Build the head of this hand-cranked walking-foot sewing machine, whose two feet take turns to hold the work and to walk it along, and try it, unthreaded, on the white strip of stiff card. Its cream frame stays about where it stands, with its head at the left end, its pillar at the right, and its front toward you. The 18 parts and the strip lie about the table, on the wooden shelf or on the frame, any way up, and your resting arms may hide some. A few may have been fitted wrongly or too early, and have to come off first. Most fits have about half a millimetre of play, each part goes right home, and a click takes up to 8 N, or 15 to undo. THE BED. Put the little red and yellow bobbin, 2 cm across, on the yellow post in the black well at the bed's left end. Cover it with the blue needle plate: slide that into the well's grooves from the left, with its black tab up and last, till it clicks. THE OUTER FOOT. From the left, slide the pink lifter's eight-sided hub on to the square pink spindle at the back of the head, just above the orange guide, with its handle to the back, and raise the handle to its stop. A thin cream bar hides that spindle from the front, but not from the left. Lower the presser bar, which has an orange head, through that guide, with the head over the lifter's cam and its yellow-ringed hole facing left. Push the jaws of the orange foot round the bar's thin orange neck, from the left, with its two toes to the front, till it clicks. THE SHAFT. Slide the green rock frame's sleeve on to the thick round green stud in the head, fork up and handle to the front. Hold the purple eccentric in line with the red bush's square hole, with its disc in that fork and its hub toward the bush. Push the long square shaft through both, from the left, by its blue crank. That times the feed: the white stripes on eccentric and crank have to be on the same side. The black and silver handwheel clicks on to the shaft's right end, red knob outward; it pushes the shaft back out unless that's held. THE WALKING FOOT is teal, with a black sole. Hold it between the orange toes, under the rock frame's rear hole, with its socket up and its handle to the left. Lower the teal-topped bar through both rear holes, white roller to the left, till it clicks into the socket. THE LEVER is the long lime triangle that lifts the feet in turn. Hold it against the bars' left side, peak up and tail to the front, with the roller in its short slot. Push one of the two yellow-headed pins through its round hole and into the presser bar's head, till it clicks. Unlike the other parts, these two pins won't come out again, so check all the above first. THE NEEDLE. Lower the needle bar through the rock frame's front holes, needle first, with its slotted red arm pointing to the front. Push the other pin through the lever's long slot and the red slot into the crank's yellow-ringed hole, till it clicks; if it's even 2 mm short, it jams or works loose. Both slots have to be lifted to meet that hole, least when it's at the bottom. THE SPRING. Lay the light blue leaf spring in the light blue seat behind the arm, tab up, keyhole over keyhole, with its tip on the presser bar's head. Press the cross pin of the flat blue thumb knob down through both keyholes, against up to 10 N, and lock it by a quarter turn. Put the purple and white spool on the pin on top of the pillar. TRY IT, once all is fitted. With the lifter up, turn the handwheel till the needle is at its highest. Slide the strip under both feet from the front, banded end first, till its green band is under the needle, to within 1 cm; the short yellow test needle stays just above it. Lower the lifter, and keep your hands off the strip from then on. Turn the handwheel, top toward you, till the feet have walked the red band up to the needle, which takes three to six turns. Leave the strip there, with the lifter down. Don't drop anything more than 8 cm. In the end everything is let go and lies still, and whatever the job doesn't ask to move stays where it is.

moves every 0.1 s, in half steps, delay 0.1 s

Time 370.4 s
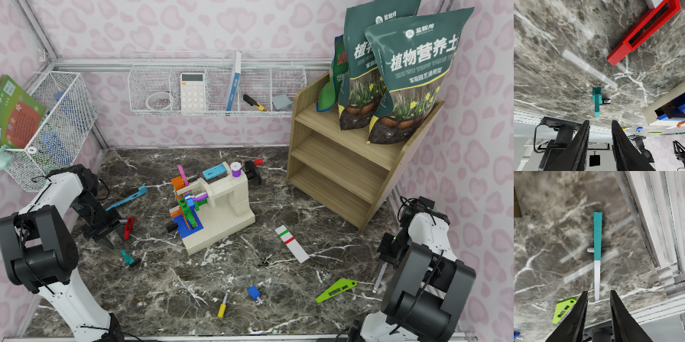C550 R595710329500600504585502448031 L398701350523593473574501568028

L503502483487500498500
L502502487492500499500
L501500492
hold
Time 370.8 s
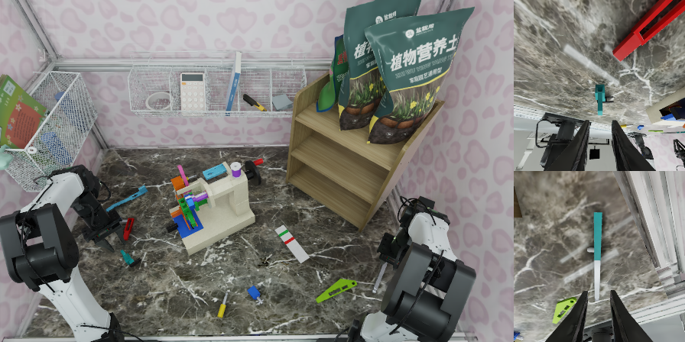C550 R595710329500600504585502448031 L398702348524592468574504568028

hold
hold
hold
R504516511504500497500 L505516503504500499500
R503530518508500497500 L507532507
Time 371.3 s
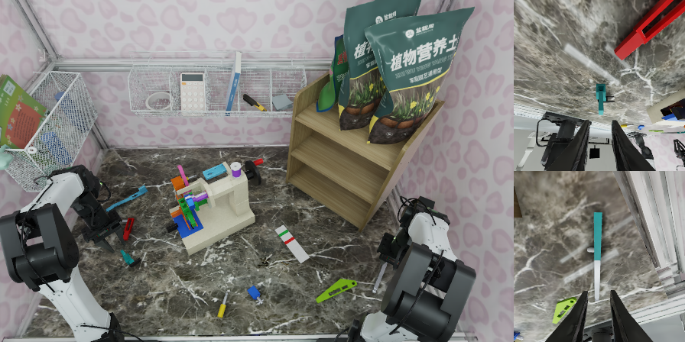C550 R595710329500600504585502448031 L398702348524591467574505568028

R503530518508500497500 L506530511508500499500
R498536509 L505530517510500500500
R495536505 L505532515508500501500
R494538501 L508532513508500501500
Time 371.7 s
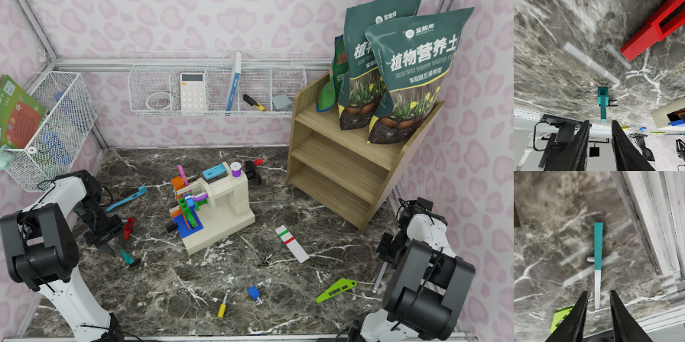C550 R596713331501600507585502448031 L399706346524591466573505568028

R494532499 L506526513508500501500
R493528497500502500500 L506520513506502499500
R491526496498502502500 L508518511506502499500
R488528492 L510518508
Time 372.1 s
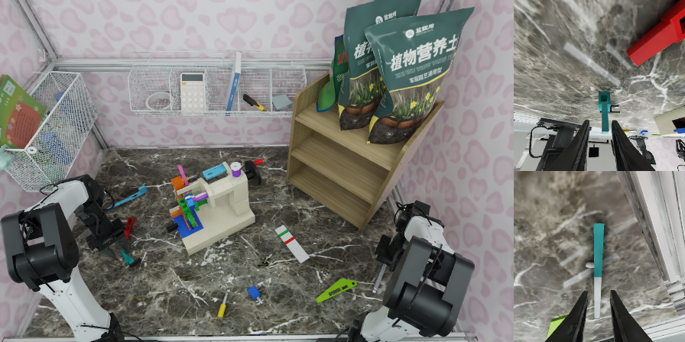C550 R596717332502600507585502448031 L399709345524591467573506568028

R488528488494500503500 L511520504504502497500
R486526488 L511516506
R488520490 L508512511
R490516492 L508508513
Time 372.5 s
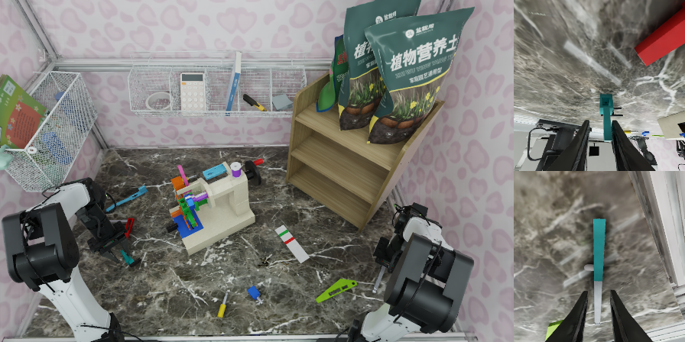C550 R596719331501600505585502448031 L400711344525591465573506568028

R492512491 L507506515506502499500
R493510493 L507504515
R492512491 L507504515
R492510491 L507504515
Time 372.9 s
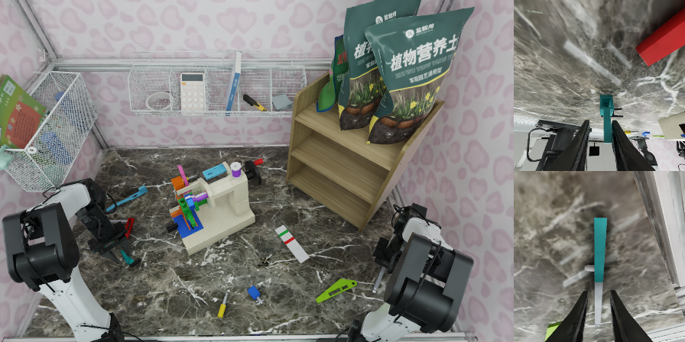C550 R596720331501600505585502448031 L400712343524591465573506568028

R493510493 L506504513
R495504497 L504502511
L501502508
L501500506
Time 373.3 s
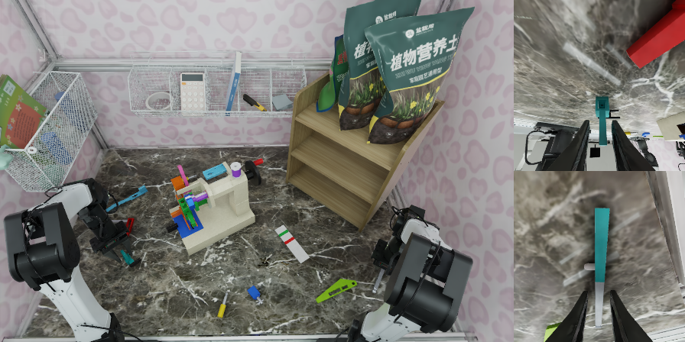C550 R595721330500600504585502448031 L401712345525591467574505567028

hold
hold
hold
hold
R500500500500500500470 L498498502500500502472
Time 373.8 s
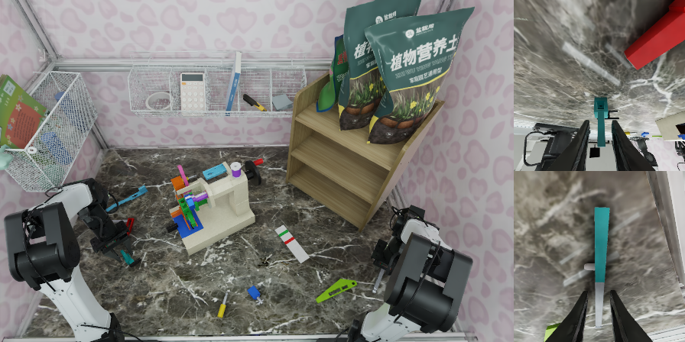C550 R595721330500600504585502447031 L401712345525591467574504567028

R500500500500500500470 L498498500500500500472
R500500500500500500490 L498500500500500500490
R500500500500500500492 L500500498500500500493
R500500500500500500491 L500500498500500500493
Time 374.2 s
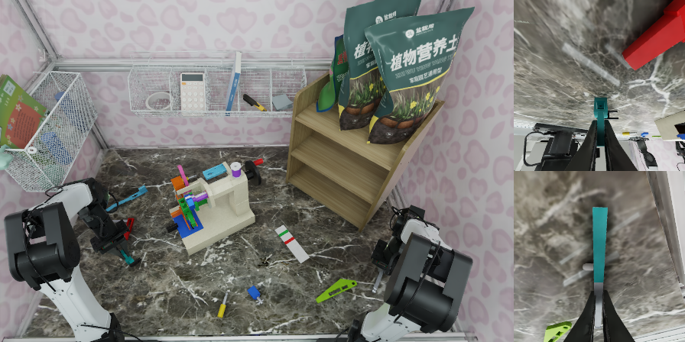C550 R595721330500600504585502447010 L401712345525591467574504567008

R500500500500500500491 L500500498500500500493
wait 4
R495482495498496502491 L501484494498500498493
R492466489496492503491 L504466491
R486458488500478502491 L512448498505504495493
R482452491504464499491 L518434507515508493493
R478456492509452496491 L528444511529514491493
R475466488508448497491 L539460513539520489493
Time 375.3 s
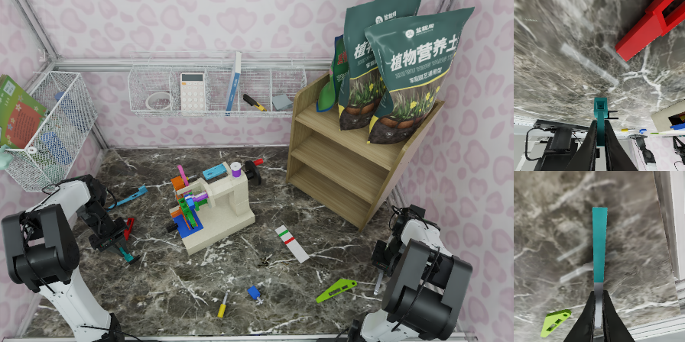C550 R593717328500600505589502455010 L402708346526592470574501567008

R476478478504446497491 L546480506542526486493
R474486470500444500491 L550496505544528486493
R478488471498444498491 L546498508546530487493
R479488473498442498491 L547496514551532489493
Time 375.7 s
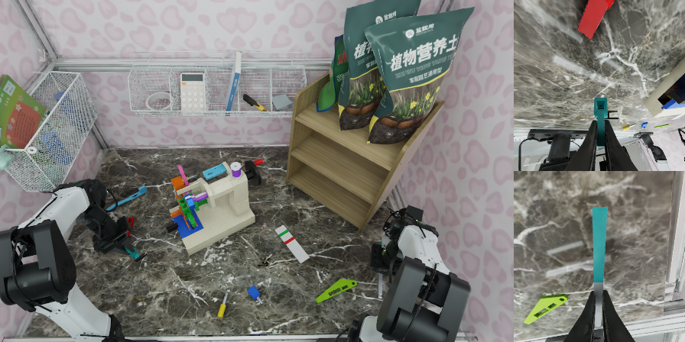C550 R591714326501600507598501478010 L409704346528594483580486558008

R482490481496442499491 L544492516553532488493
R487494482496442499491 L544490516553534490493
R490496488496442499491 L542488517553534490493
R490496492496444499491 L542486517553534492493
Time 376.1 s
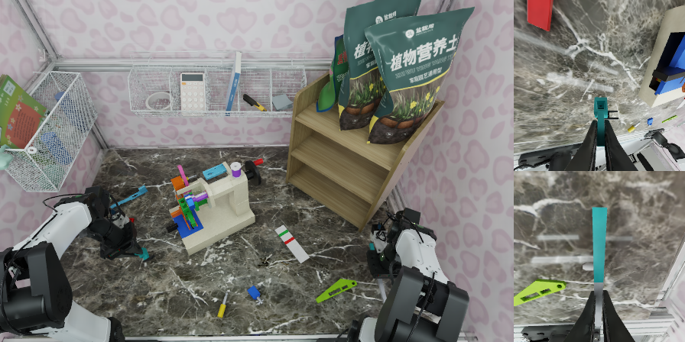C550 R589713324499600506600500505010 L415703344532595499586472542008

R490496500496444499491 L540482519553534492493
R491498504496444499491 L540480519554536494493
R492500510496444499491 L539478521554536494493
R492500514496446499491 L539476521554536494493
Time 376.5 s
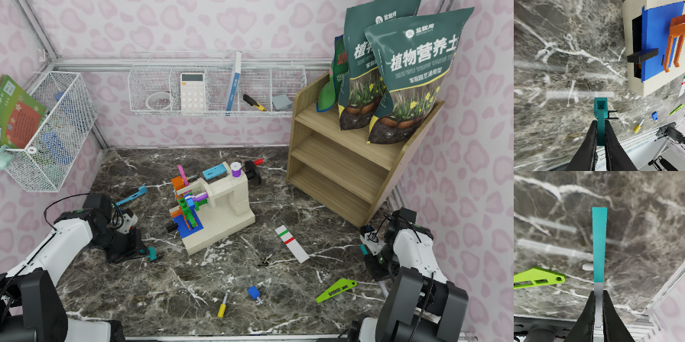C550 R588714324499600504595500530010 L422701343535593513590462522008

R493500518498450500491 L539474523554536496493
R496496523500452500491 L539472525556538496493
R497492527502456500491 L540472527556538496493
R497490529504460499491 L540470529556538496493
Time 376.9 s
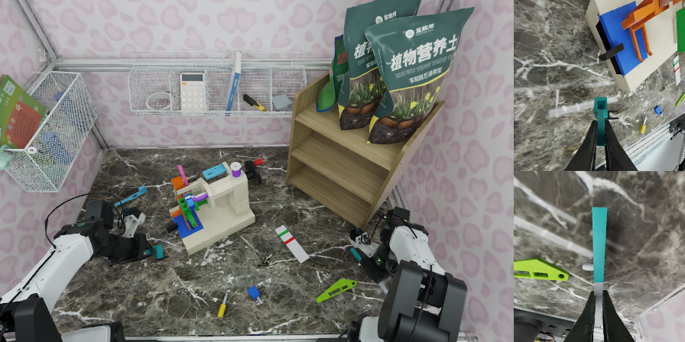C550 R587715325497600500586502551010 L427699343540588526591459500008

R497490529504464499491 L540468531558538495493
R496490525504468501491 L543466533560538495493
R498492525504472501491 L543466533560538495493
R498490523504474501491 L545464534560540495493
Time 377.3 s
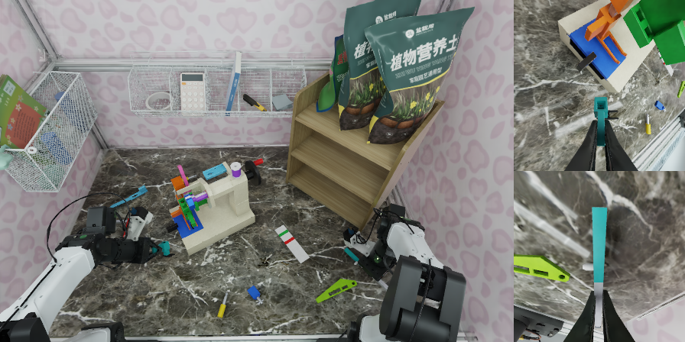C550 R586716327497600499576503564010 L432697344546581536589460477008

R496490523504476501491 L543462537562540495493
R494490523504476501491 L545462536564540494493
R495492525506476501491 L545462534566538494493
R496494525507476503491 L547460534566540494493
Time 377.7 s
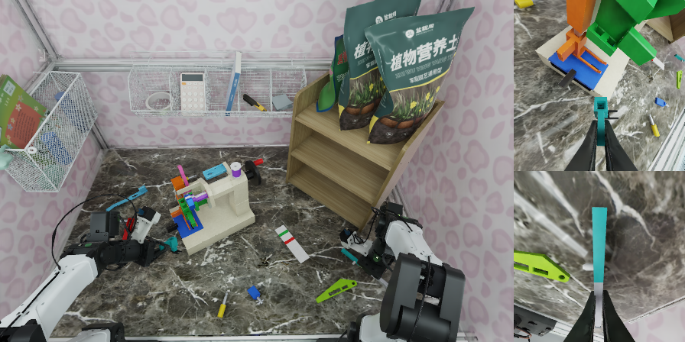C550 R585716329497600499569503572010 L438695345554572543582464456008

R497498527507478503491 L547458534568538494493
R497502527507478503492 L547456534570538493493
R494510523505482503491 L548462528568538494493
R493516516503486504492 L547464526566538494493
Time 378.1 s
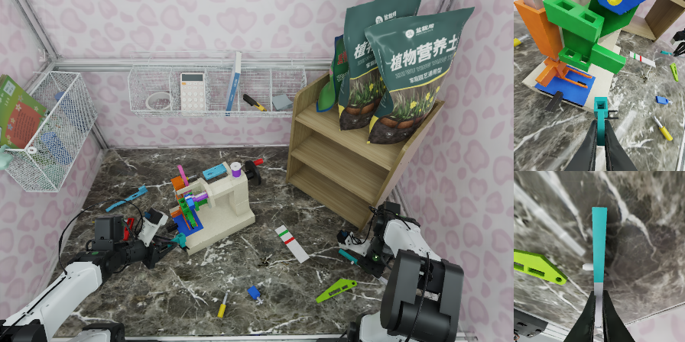C550 R585717331497600499562502578010 L444694347563560549573475437008

R494512511503492504491 L545466522564536492493
R493508505503494504491 L540466519560534493493
R492502503501496504491 L532464517550526495493
R492500501501496504491 L525466512542522496493
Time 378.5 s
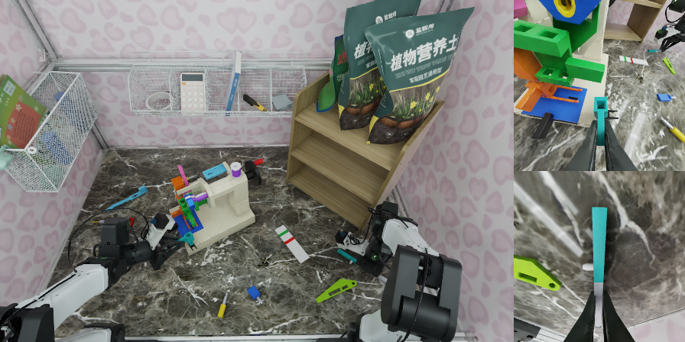C550 R585719332498600500560501580010 L449695348572549549563486423008

R494500501 L520474507534518496493
R494500501 L518486501526516497493
R494500501 L518494497522514498493
R494500501 L518492497522514498493
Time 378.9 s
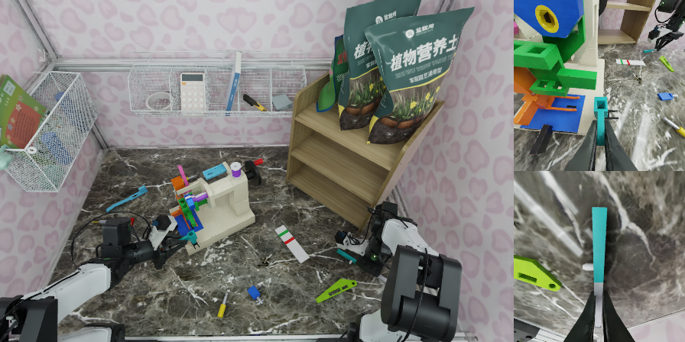C550 R585719332497600500559502581010 L451695348575545549558491419008

R496500501 L514488499522512496493
L513482502520510496493
L511478504520508496493
L509478502520508496493
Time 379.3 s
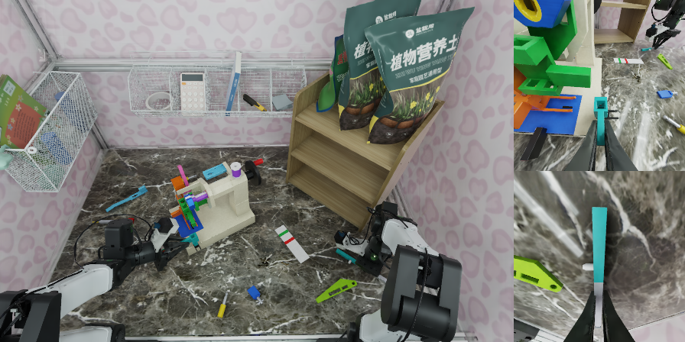C550 R584719332496600500558502581010 L452696347576544548556492418008

L509480502518508497493
L508480501518508497493
L507482503514506499493
L505486503512504500493
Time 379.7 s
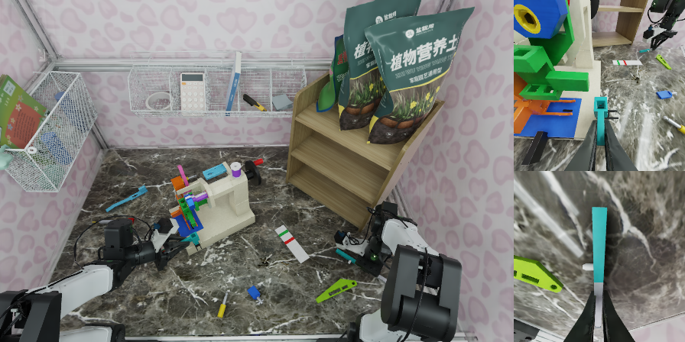C550 R584719332496600500558502581010 L452695347577541548555495416008

L502490502508502499493
L500494502
hold
hold
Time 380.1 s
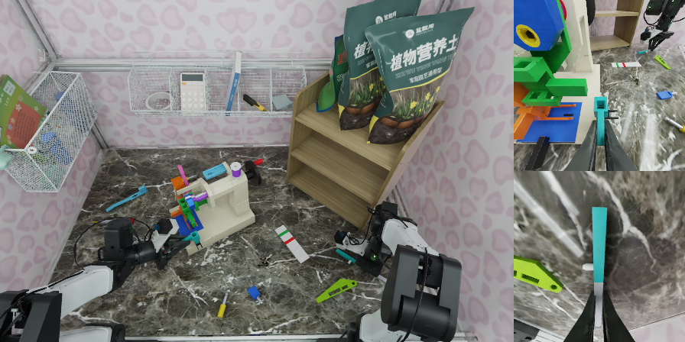C550 R584719332496600500558502581010 L453694347578539548553498415008

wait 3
R500504502
R503510506502500500492
R501514504
R500516502502500500491
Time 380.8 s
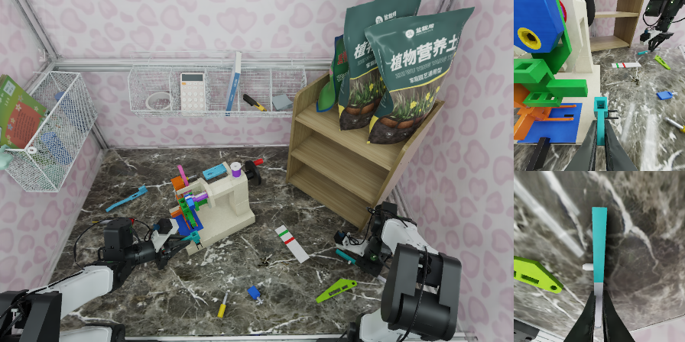C550 R584720332496600500558503581010 L453693347579539548553499415008

R500514500
R500512498
R500508500
R500506500
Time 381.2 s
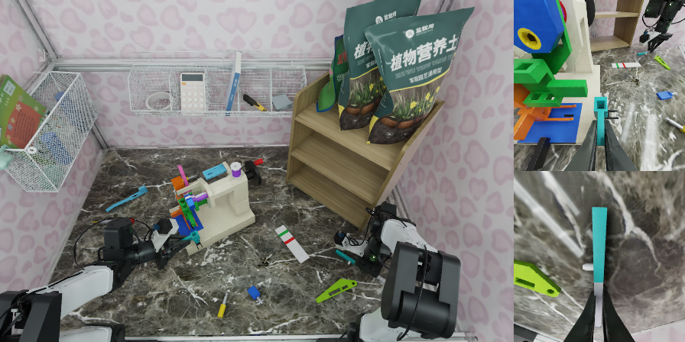C550 R584721333496600500558503581010 L453693347579539548553499415008

R500506500
R500506498
R498504498
R500500500
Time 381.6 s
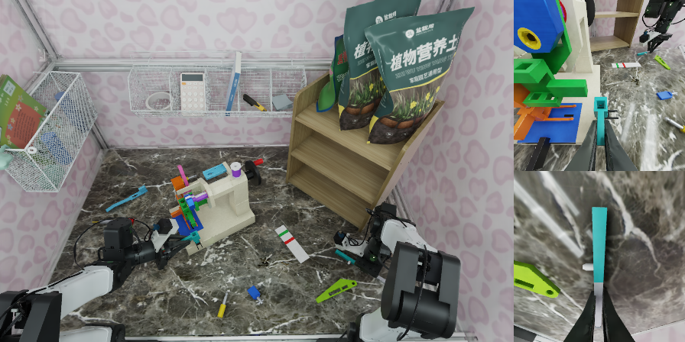C550 R584721333496600500558503581010 L453693347579539548553499415008

hold
R500498500
R500496500
R500494500
R500492500
R500492500
R500492500500500500528
R500492500500500500528
R500492500500500500520
R500492500
R500492500
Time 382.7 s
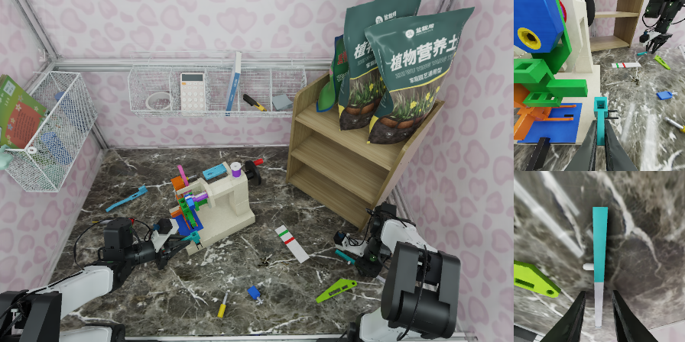C550 R584721332495600500558503581036 L453693347579539548553499415008

R500494502
R501494504
R501494506
R503496504
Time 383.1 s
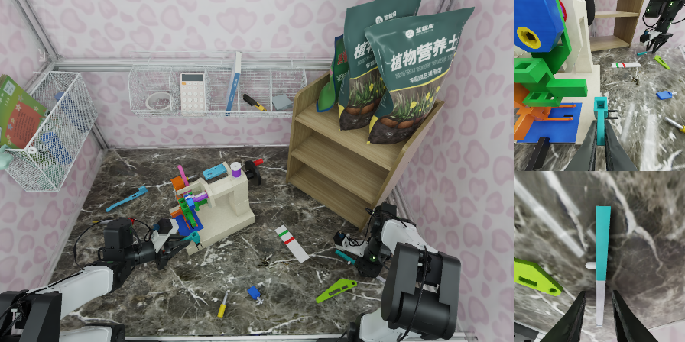C550 R584720332495600499558503581036 L453694347579539548553498415008

hold
hold
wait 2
R500482490496500499500
R499462482492500499500
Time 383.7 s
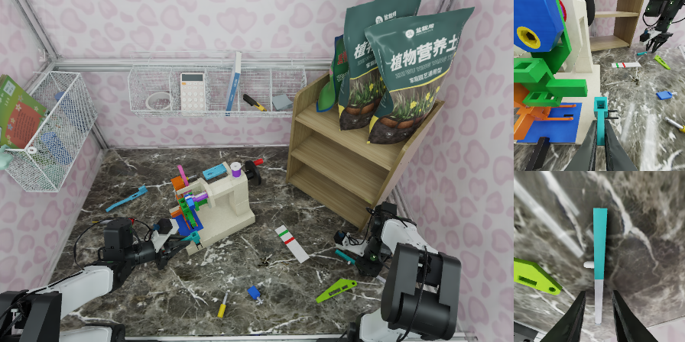C550 R584720332496600500558503581036 L453694347579539548553498415008

R487450472494492491500
R477452462494486481500
R455460464484494479500
R442470470474506478500
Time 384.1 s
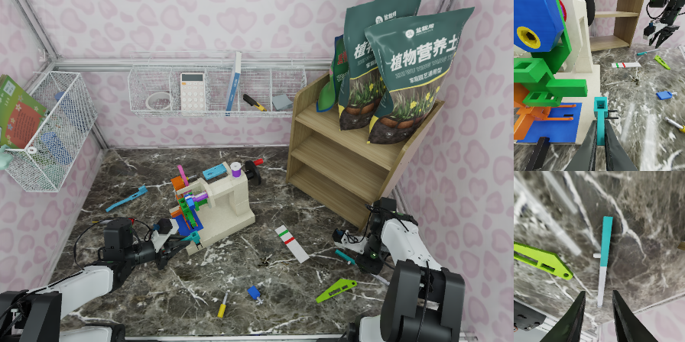C550 R581711331500600502554499584036 L453694347579539548553498415008

R456476502467522474500
R476472535468530467500
R496480533476530470500
R496494531480522469494
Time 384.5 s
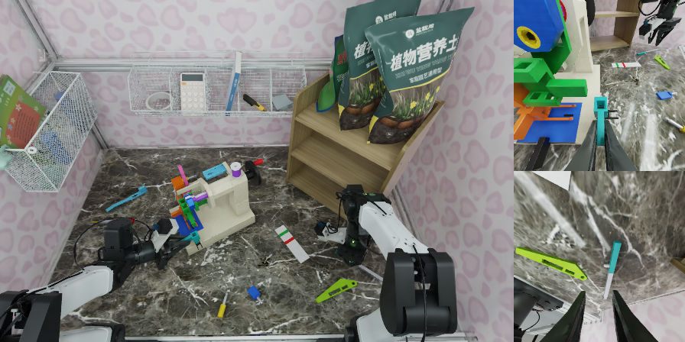C550 R572706336508599490555504583036 L453694347579539548553498415008

R492502522480514471494
R485508529483506473500
R491510526485504476500
R495510515489504482500
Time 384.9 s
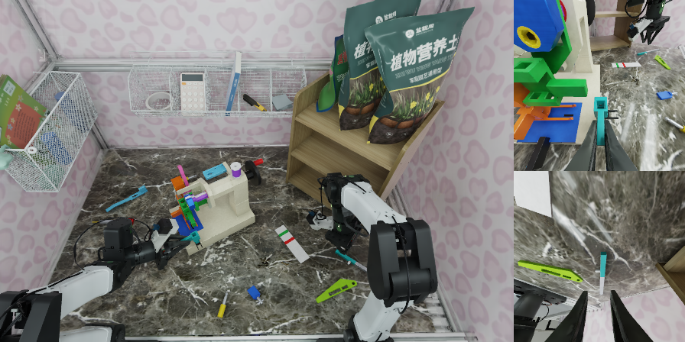C550 R569705342518597483560504580031 L453694347578539548553498415008

R496512511491502483500
R495514507492500487500
R495516505492498487500
R497514507492500489500
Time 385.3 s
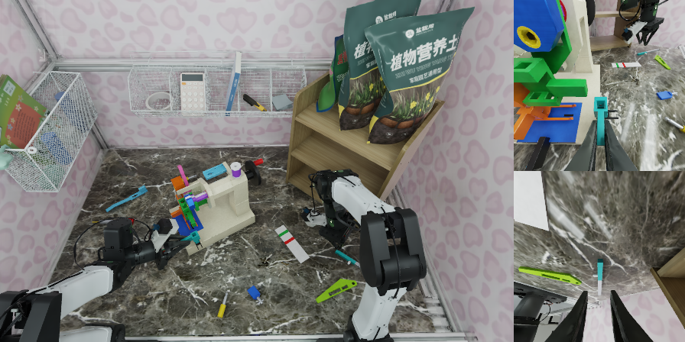C550 R566706345521596480560503580031 L453694347578539548553498415008

R497514507492500489500
R495514507492498489500
R495514505492498489500
R498512502494498491500
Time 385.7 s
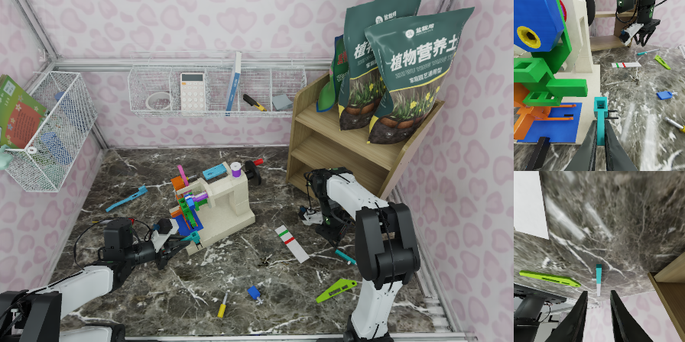C550 R565707347522595480560503580031 L453694347578539548553498415008

R504510497494500491500
R507510495494500491500
R507510495494500491500
R507510495494500491500
R507508495494500491500
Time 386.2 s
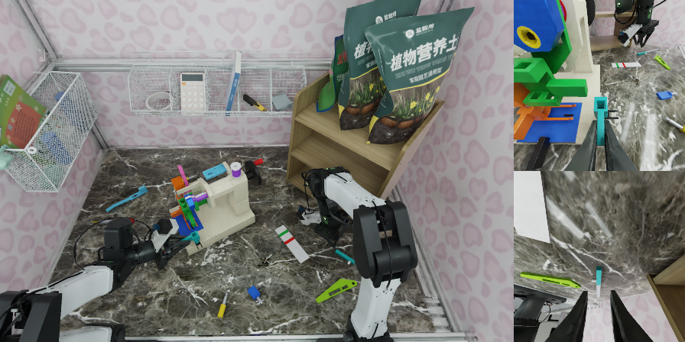C550 R564707348523595479559503581031 L453694347578539548553498415008

R507508495495500493500
R506504497497500494500
hold
hold
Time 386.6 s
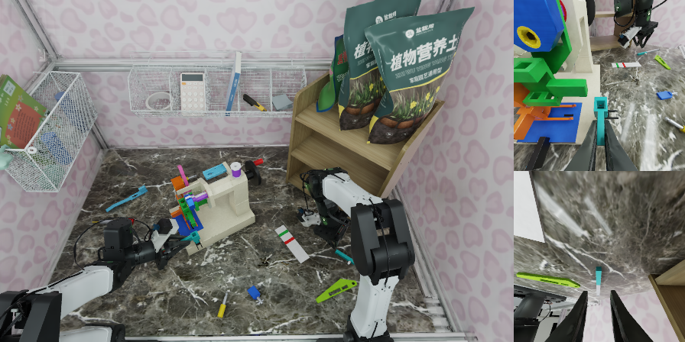C550 R565708348526594477559503581031 L453694347578539548553498415008

hold
hold
R505518503502500502500
R508534509507500503500
R508536509507500503500
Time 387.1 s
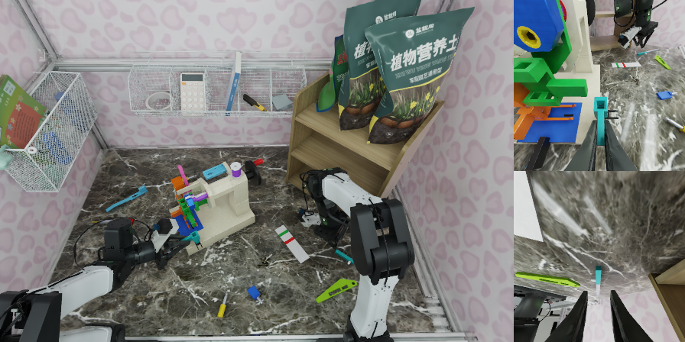C550 R565709348527594477559503581031 L453694347578539548553498415008

R511542504
R513540504
R514540499
R513532502
